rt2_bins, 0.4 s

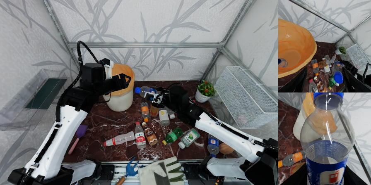R 356 -22 302, 75 58 -31, 57 -32 76, 60. L 356 139 403, 75 -51 -42, -25 -81 54, 80. Camera -49 59 795, 64 0 -77, -1 -100 0

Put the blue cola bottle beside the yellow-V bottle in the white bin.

0 140 132 159 123 76 132 201 114 109 133 93 119 120 29
